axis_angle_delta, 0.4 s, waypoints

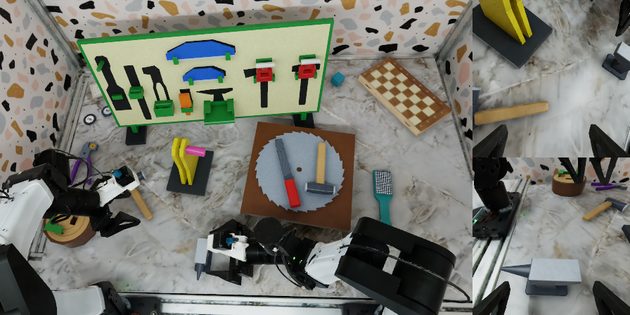R 134 84 58, 3 93 -37, 100 -4 -2, 87. L 228 284 94, 15 -59 -79, -87 -46 18, 81. Camera -13 -21 860, 44 7 -90, 3 -100 -6

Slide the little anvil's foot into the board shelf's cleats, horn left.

right position: 0.3 1.0 -0.7; rotation: -0.18 -0.32 -0.93 0.7
left position: 7.4 10.4 -1.3; rotation: 0.38 0.40 0.84 38.4; gripper: 8.1
